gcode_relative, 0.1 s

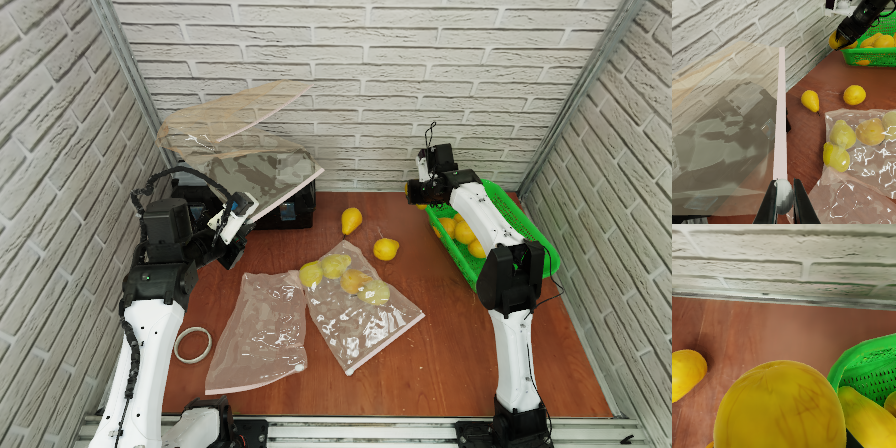R 594 -174 150, 60 15 -79, 13 -99 -9, 48. L 330 242 331, 78 -46 -42, -61 -72 -33, 10. Camera -120 64 895, 63 0 -78, 0 -100 1

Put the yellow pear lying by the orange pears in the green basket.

T1 G91 G1 X0.7 Y-6.6 Z0.0 A-0.2 B0.0 C-0.3 S36.2
T2 G91 G1 X0.0 Y0.0 Z0.0 A0.0 B0.0 C0.0 S0.0
